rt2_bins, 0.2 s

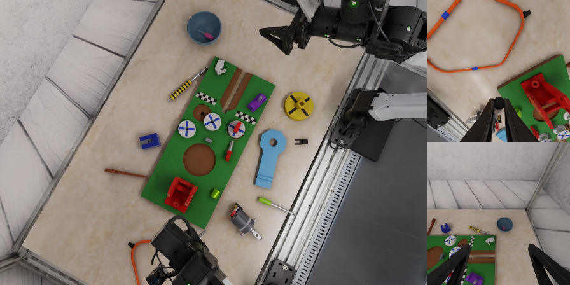R 360 -308 316, 91 -1 -42, -1 -100 0, 93. L 291 263 133, 13 14 -98, 86 -50 4, 15. Camera 318 72 845, 6 -12 -99, -89 -46 0

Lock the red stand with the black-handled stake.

0 128 128 128 128 128 128 0 144 127 130 135 112 133 255
